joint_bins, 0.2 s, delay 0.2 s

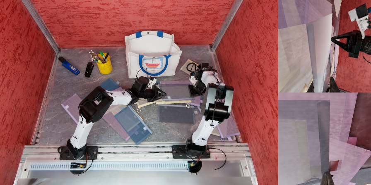R joints -11 108 72 -53 -2 -18, 335 -371 27, 2 0 -100, 13 -99 1, 0. L joints -47 128 76 25 34 -73, 320 -174 65, 10 -91 -40, 2 -40 92, 18. Camera -142 -30 982, 47 0 -88, -1 -100 -1

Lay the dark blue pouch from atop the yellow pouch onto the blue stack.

128 124 134 118 128 128 0 127 127 128 126 128 128 0
